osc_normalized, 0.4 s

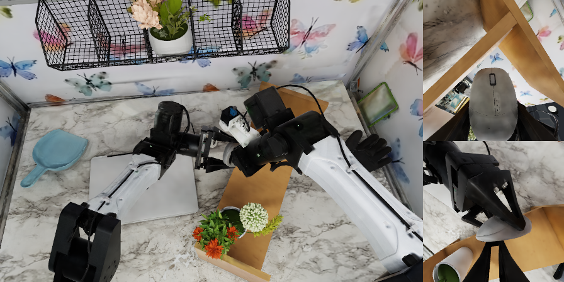R 411 -98 165, 24 35 -91, 54 -82 -17, 13. L 441 -90 142, -27 -96 -12, 69 -28 67, 63. Camera 151 1 767, 47 -6 -88, -12 -99 0

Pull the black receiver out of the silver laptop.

[-0.025, -0.014, -0.009, -0.013, 0.019, -0.004, 0.27, 0.000, 0.000, 0.000, 0.000, 0.001, 0.001, -0.09]
